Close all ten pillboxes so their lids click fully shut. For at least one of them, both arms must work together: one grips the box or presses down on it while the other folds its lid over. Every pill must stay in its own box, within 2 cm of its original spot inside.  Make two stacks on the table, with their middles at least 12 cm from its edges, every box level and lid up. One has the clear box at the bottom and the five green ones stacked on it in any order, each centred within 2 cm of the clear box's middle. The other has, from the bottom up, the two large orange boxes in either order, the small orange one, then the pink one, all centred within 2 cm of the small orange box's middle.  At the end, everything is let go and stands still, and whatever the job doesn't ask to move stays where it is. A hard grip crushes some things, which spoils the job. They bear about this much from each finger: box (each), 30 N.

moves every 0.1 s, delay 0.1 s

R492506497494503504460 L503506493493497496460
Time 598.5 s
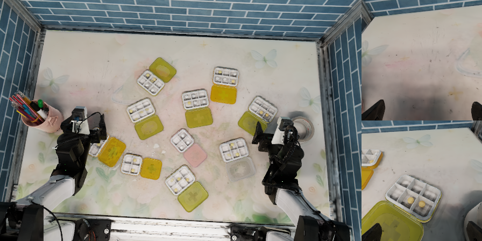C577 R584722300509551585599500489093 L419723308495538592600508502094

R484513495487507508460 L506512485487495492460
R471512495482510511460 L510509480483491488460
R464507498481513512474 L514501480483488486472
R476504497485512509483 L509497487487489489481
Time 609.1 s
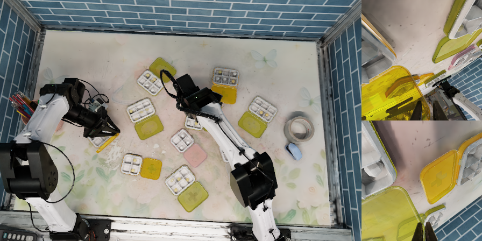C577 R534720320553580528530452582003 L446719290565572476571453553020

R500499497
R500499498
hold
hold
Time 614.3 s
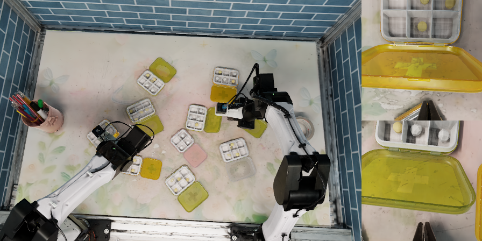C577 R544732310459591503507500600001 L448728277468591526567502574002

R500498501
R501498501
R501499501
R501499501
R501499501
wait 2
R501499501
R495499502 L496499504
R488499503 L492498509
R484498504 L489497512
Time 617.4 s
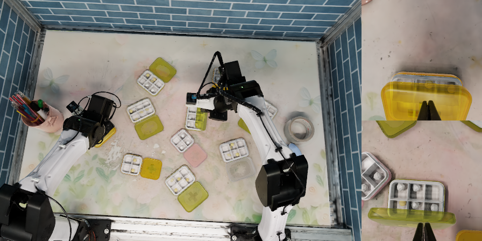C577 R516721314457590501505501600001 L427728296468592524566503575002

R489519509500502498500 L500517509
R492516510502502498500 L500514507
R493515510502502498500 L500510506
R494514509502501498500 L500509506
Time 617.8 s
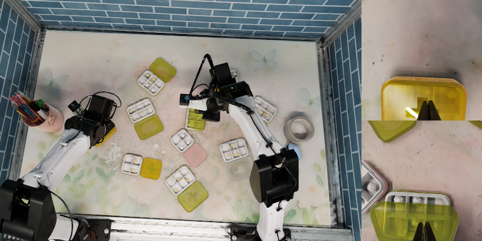C577 R513725315458591501506502600001 L427730297468592525566503575002

R496514506 L499509505
R498515505 L499508504
R498515505 L499507503
R498518504 L500507502
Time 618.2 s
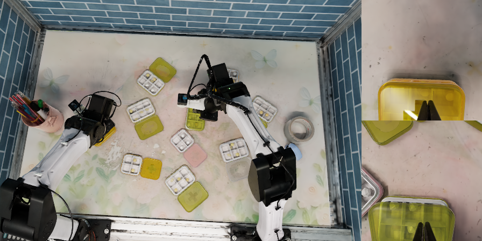C577 R512726316457591502507501600001 L427731298469591526567502574002

R498521503 L500507501
R498520502 L500507501
R500519501 L500507500
R500518501499501497500 L500507501
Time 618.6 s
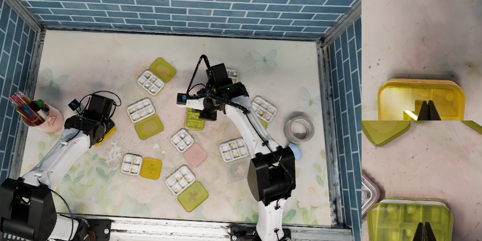C577 R511727317457590503507500600001 L427731298469591526567502574002

R501517500499501497500 L500507501
R501516500499500497500 L500506501
R501516500499500497500 L500507500
R502513500499500497500 L500507501
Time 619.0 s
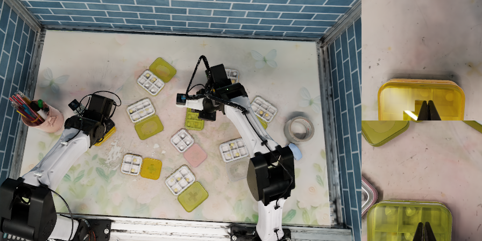C577 R511729317457590503507500600001 L427731298469591526567502574002

R502507500 L500507500
R502507500 L500507500
R502507500 L500506501
R502506500 L500506501
R502506499 L500507501
R501506499 L500507500
R501506499 L500506501
R501505499 L500507501
R501505499 L500507500
R501506499 L500506501
R501505499 L500507500
R501505499 L500506501
R501505499 L500507501
R501506499 L500507501
R501492499 L499495496497500501500
R501479498 L498484492495500501500
R506470490499503499526 L504476496497503502525
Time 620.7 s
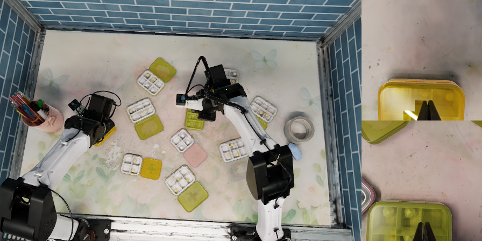C577 R511729317459591503507500600001 L427731298469592525567503574002

R511461482500507499526 L511469502501506501525
R516458470500510500513 L521471505505510501515
R520456463501512501500 L528473505506513501500
R519453465504513503500 L532474505508515501500
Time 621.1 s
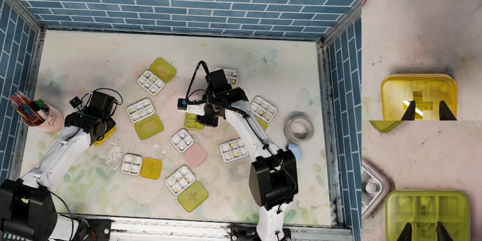C577 R515729309464593500513505599027 L429727298469592525571505570026

R512455482507510504500 L523474507508511501500
R512459485508511505500 L524475509509511501500
R513465481508512505500 L527476510510512501500
R518468470506513504500 L534476511511514501500
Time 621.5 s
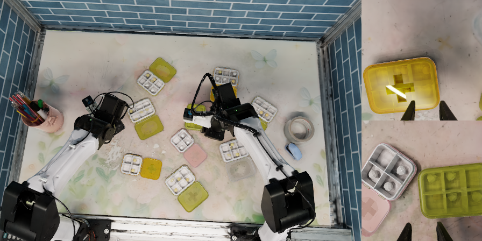C577 R521725297467594503523506597027 L438726298473591530580504559026

R514465479507511505500 L529477511511512501500
R514465483509512505500 L528478511511511501500
R515470481509513505500 L529479512511512501500
R519474472507514505500 L534480511512513501500
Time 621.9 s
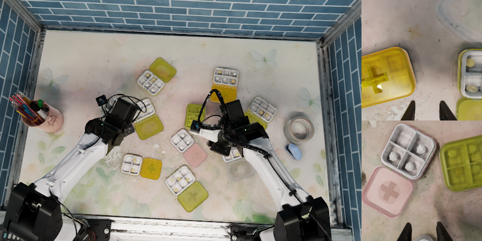C577 R526723287468595506532505595027 L446726298476590537587503549026

R514473480507511505500 L530482510510512500500
R514476482508512505500 L530484511510511501500
R514481479508512505500 L530487511510512501500
R518486471506514505500 L535489510510514501500
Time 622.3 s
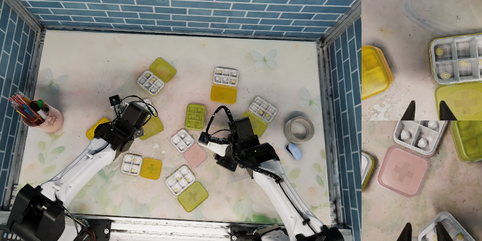C577 R532722277470595510542503591027 L455725299482588545593500537026

R514483480507511505500 L531489509509512501500
R513486483508512506500 L531490509509512501500
R513491481508512506500 L532491510509512501500
R515496475507513505500 L536492510510513501500
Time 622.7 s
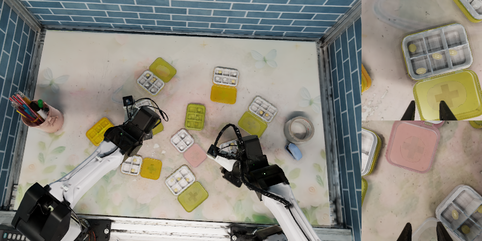C577 R538724266472595514552502586027 L463726299488586550597500525026

R511492484507511505500 L532491509509511500500
R507490491507509505500 L531490509509511500500
R506491495507508505500 L529489510509510500500
R505492494506507505500 L529489509509509500500
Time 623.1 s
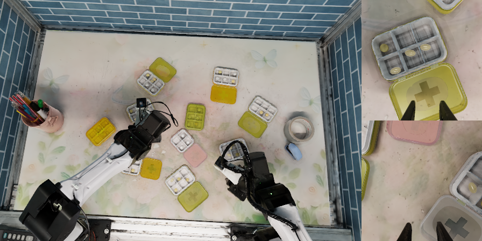C577 R543727257473595518560502580027 L471728299493584554599500512026

R504491495507507505500 L528489508508509500500
R502489498507506505500 L523488508508507499500
R500487502506504505500 L519488508507505499500
R499485505506503505500 L517489507506504499500
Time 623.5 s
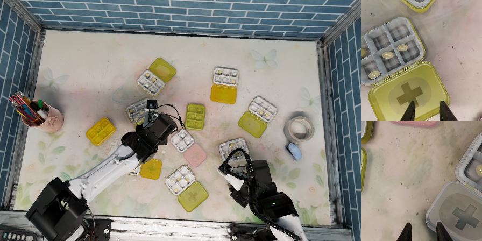C577 R546729253474594520564501577027 L477729299497583556600501503026

R498485507506502505500 L517490505505503499500
R497485506506501505500 L517491504505503499500
R497485506506501505500 L517490504505503499500
R497485506506501505500 L515489504505502499500
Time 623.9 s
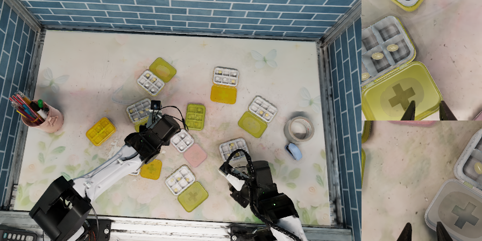C577 R546729253474594521565501576027 L480731298499582557600502500026

R496487505505500504500 L513488506505501499500
R495491503502499503500 L510487506505501499500
R496495501 L509486507506500499500
R497495502 L508486506505500499500
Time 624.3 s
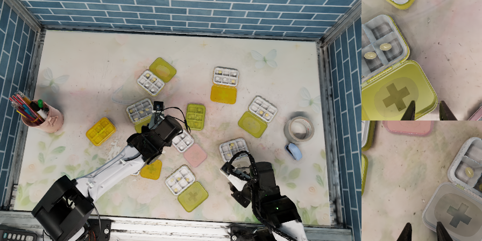C577 R546727254472593525566499575027 L481731298499582557600502498026

R498496502 L508486506505500498500
R499497502 L507488505505500498500
L504492504503500499500
L502494502
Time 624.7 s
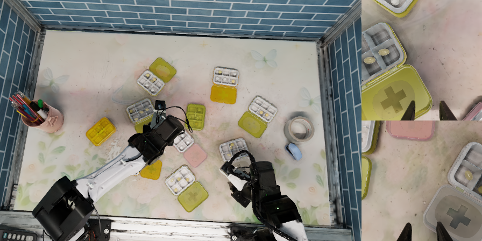C577 R545726255471592525565500576027 L483729299500581559600502498026

L501495502
L500497500
L500498499
hold
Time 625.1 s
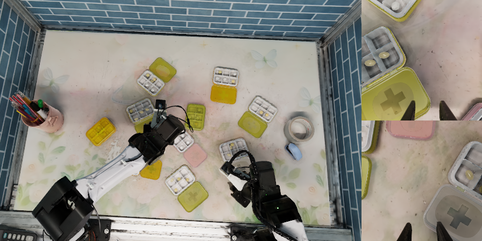C577 R545726255471592525565500576027 L483728300500580560600502498026

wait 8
R500506502 L500505501500501500500
R501511503 L501510502500502499500
R501513503501501500500 L502513502
R501515502 L501516502
R501515500 L500520500
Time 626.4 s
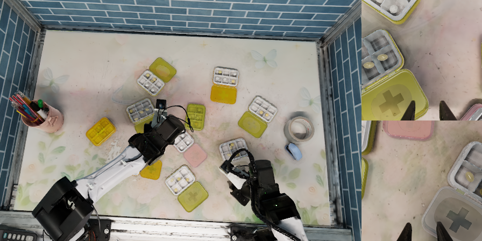C577 R545727256471592525565500576027 L484728300501579561600501497026

R501515500 L499523499
R501513500 L499524498498502501500
R501513499 L498526497497502502500
R501513499 L497528497497501502500
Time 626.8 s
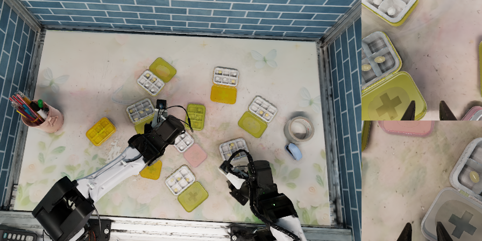C577 R545730256471592525565500576027 L484729301503578563600499496026

R502512498 L498528497497501502500
R502510498 L497526497496501502500
R502508498 L497524497496501502500
R502507498 L497522497497501502500
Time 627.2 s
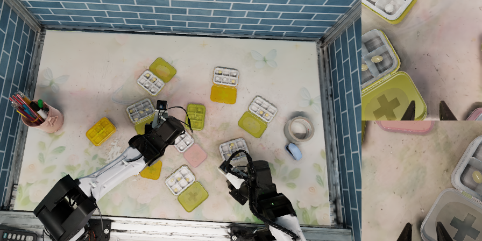C577 R545732256471592526565500576027 L485730301503578563600500496026

R502507497 L497521497497501502500
R502507497 L497521497496501502500
R502507496 L497519496496500502500
R502506497 L499512497
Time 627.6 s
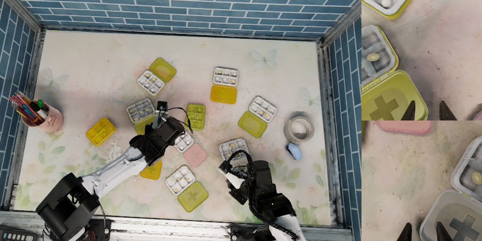C577 R545733256471592526565500576027 L484735300502579561600501495026

R501503499 L499504499
hold
hold
hold
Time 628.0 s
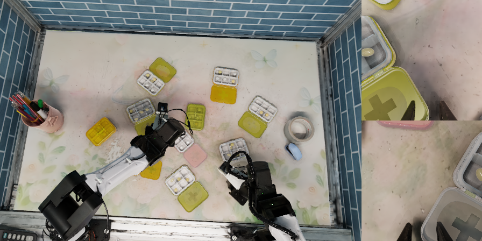C577 R545733256471592526566500576027 L484736300502580560600501495026

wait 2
R501501498 L499499501
R501501497 L497498502
R501501498 L497498503
L498498502
R500499500500500500479 L499498501500500500479
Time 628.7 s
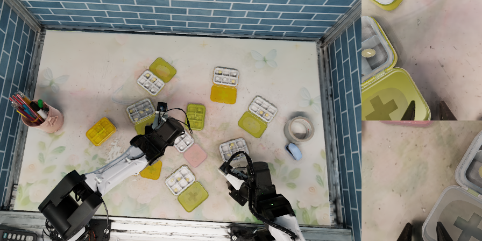C577 R545734255471592525566500575027 L484736300502580560600501495026

R500498500500500500479 L500498500500501500479
R500498500500500500491 L500498500500501500490
hold
L500498501
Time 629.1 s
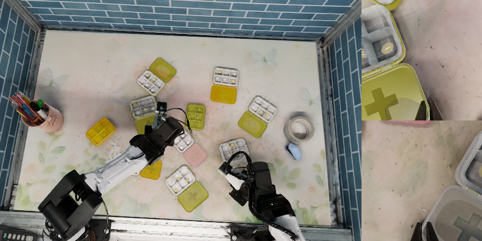C577 R545734255471592525566500575005 L484736300502580560600501495005

L500498501
R500498500501500500506 L500498501501500500506
hold
hold
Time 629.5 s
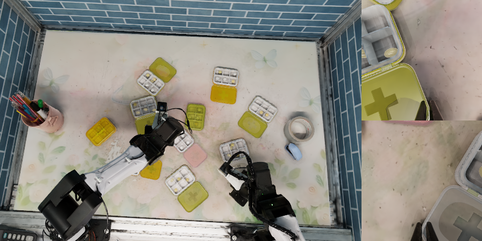C577 R546734255471592525566500575005 L484736300502580560600501495005

hold
R500500499494506499500 L498500495493498498500
R500499496489511498500 L495501490485496497500
R497495497484515497500 L494498490479494493500
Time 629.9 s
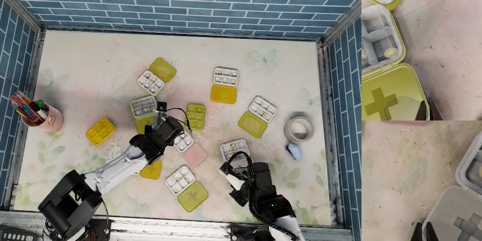C577 R546734254473593523569502572005 L483736300503582557600500495005

R493492496481517496500 L495494492476491491500
R491490497479517496500 L497492495476490489500
R491490496478518496500 L498492497476489488500
R492491496477518497500 L498496497475490488500
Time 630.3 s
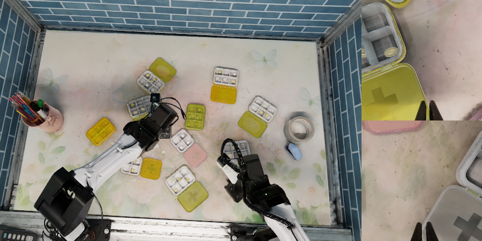C577 R543731255478597510579512560005 L482730302508590543599489505005

R491491495477517498500 L497498497474490488500
R491491496477516499500 L497499497474490487500
R489490496477515501500 L498497497475490486500
R488490497476515502500 L498496497476490485500
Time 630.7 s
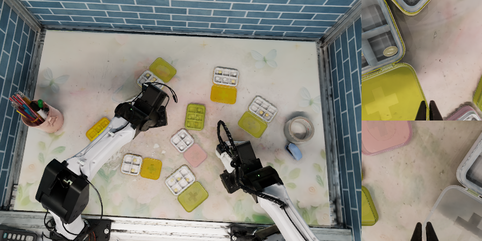C577 R541728257480598497587519545005 L481727306516595528596479516005

R488490497476515503500 L498495498476490485500
R489491498476515504500 L497495499476490484500
R491491498476516505500 L497496500476490484500
R492491499476516506500 L496496500477490483500
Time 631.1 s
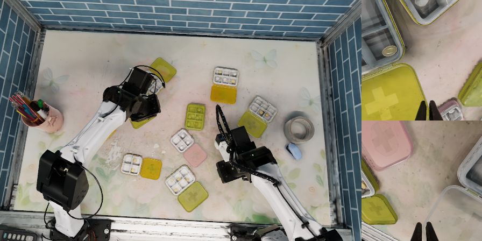C577 R538726260476595482592529528005 L478723310528595514590469530005

R492490500476516507500 L496496500477490482500
R493490500476515508500 L496496501477490481500
R493490501476515509500 L496495502478490480500
R494491501476515510500 L496495502479490480500
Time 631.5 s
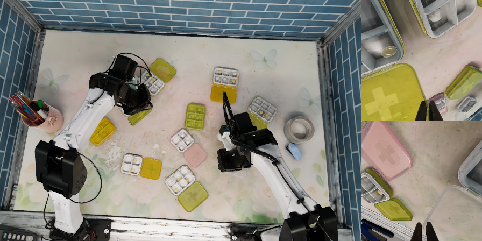C577 R536724263466589470593537506005 L474721315542591504580461545005

R494491501477515511500 L496495502479491479500
R495492501478515511500 L494497503480491480500
R496492502478514511500 L493499504481491480500
R498495502482512509500 L491504503484492484500
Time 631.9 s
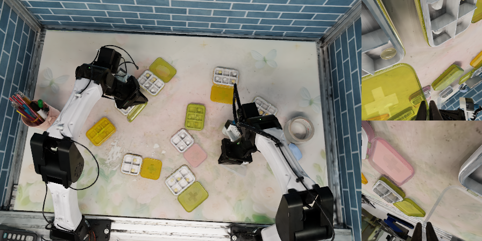C577 R536723267452579461588545483005 L470718320560580497565453559005

R500498502485510508500 L490508504486493489500
R499498497488506506500 L495510500489496493500
R497497495491503504500 L500510497491498496500
R496498493492501503500 L503509495493499498500
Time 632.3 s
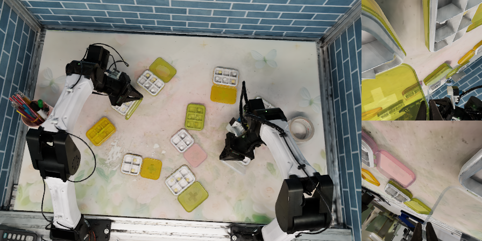C577 R537723269445573460584547473005 L466717323567574496558451566005

R496498493493501503500 L503509495493499499500
R496498493493501503500 L503509495493499499500
R496498493493501503500 L503509495493499499500
R497498494494501502500 L503508495494500499500
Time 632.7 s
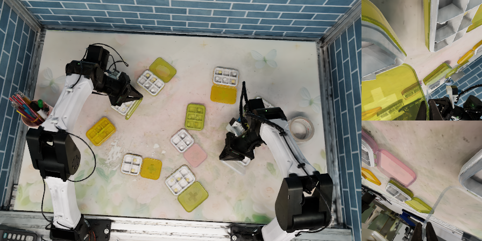C577 R536723269444572458583548471005 L467718323568574495557452566005

R498498495496500501500 L502507496495500499500
R499499497 L501505497497500500500
L501502498
R500500500500500500522 L500499499500500500523
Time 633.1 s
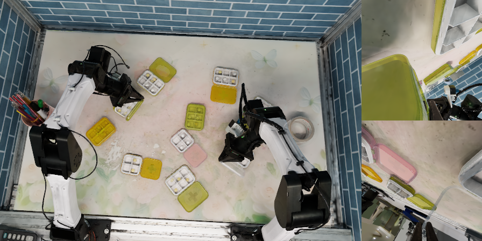C577 R536722267443569456582548469005 L467720322568573492556454569005

R501500500501500500523 L500499499500500500523
R500500500501500500514 L500498499500500500514
R500501501 L500499499
hold
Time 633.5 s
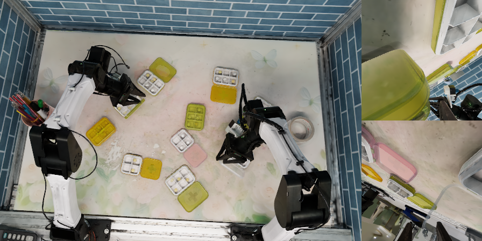C577 R536722267443569455582547469026 L467720322568573492556454569026

hold
hold
hold
R505496508 L492496504
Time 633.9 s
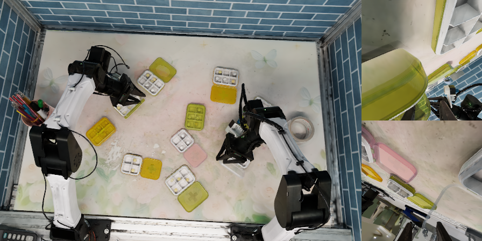C577 R536722267443569455582547469026 L467720322568573492556454569026

R511492515 L484494509
R513486518 L481488513
R514482514 L479483513
R509483500499500496500 L486482505501499505500
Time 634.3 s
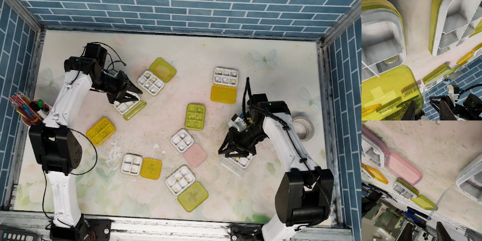C577 R538719273442570459581549469026 L464718325568573493556454569026

R506486492500502492500 L494483497501497509500
R503489485504505487500 L501484492501494515500
R502486483510508483500 L505478491504491520500
R499487483514510480500 L511470491509490523479
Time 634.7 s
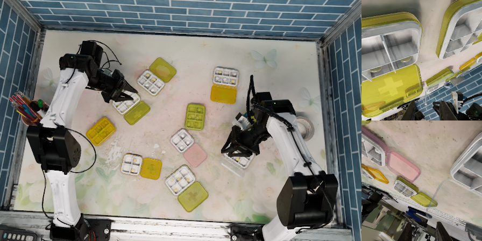C577 R540716271444573461583545466026 L461718324561579492558463573026

R498491486517512478500 L513468492512489525479
R499498488516513477479 L511475492511488525490
R500502489516515477479 L509484492510486526500
R501503492517516478490 L507490492509485526500
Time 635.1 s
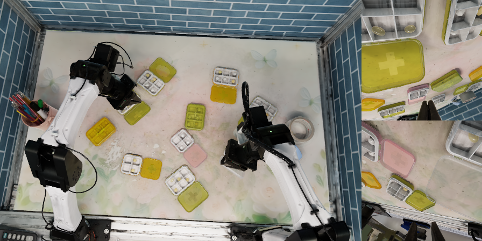C577 R537711263457587475588533466008 L467712317540591498562474574002

R502502492519517478500 L507490491509485527500
R502502495520517478500 L507487492511485526500
R502502496521517478505 L506486491512485526500
R503507500521518479505 L502489492512485526500
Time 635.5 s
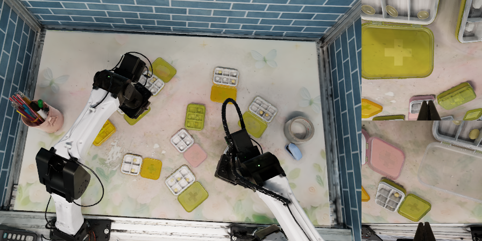C577 R535712255474596491590521462001 L473714311515599504561487578002

R505511503522518480505 L499494493512485526500
R507514508523519480500 L495500497511486526500
R507515512524518481500 L492506501511486526500
R507514515525518481500 L491513506510487525500
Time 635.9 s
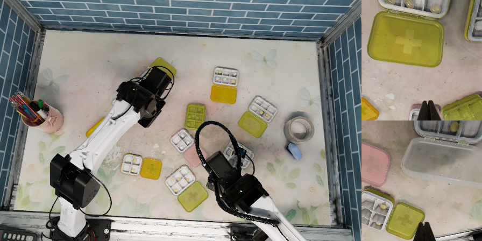C577 R535717249497600508589506455001 L476716307487598513556496583002

R507515515524517482500 L491518506508488525500
R506516515523516483500 L491519507507491519500
R506515514522514484500 L492516508507493513500
R505507515518511489500 L492508507506495508500
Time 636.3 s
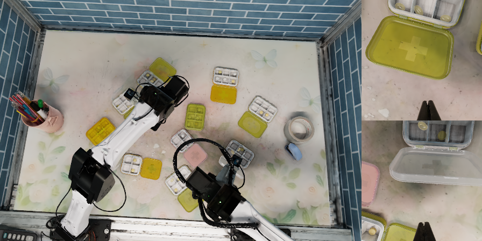C577 R534722249514597521585499448001 L476724307469594515550503586002

R505506516515508493500 L490508507505497505500
R505506515513505496500 L489511507503498504500
R504509513511503497500 L489513506502498504500
R503507511509502497500 L492506507503499502500
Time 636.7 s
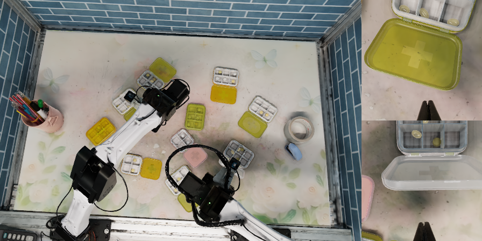C577 R535726250522594527582497442001 L474727306465592515549505587002

R502505511508501498500 L493503508504499502500
R504504511507501498500 L493502507503499502500
R506505510506501497500 L495498508504499502500
R508505510506501497500 L495497508504499502500
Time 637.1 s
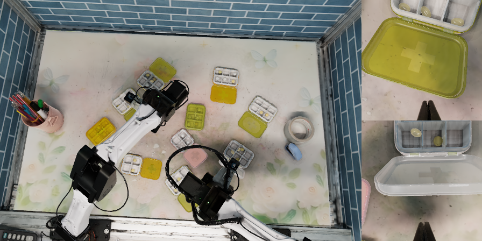C577 R535728251522593528581498442001 L474729307465592515548504587002

R508506510506500497500 L495497507503499502500
R507503510506500497500 L495497506503499502500
R505500510506500497500 L496497504
R504498510506500497500 L499498503
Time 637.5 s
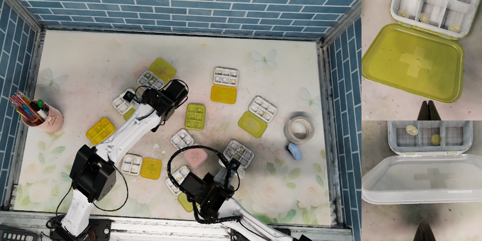C577 R536731251523593528581498442001 L473729308463592517548503588002

R505498510506500497500
R505497510506500497500
R505497509506500497500
R505498507505500497500
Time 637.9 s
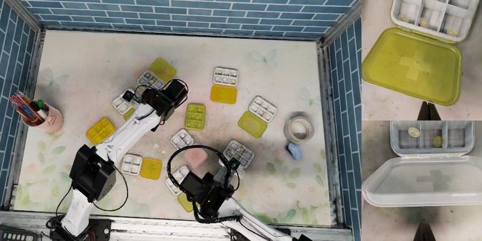C577 R536730252523593530581499442001 L472729308462591517548503588002

R504499505503500497500
R502499503
hold
hold
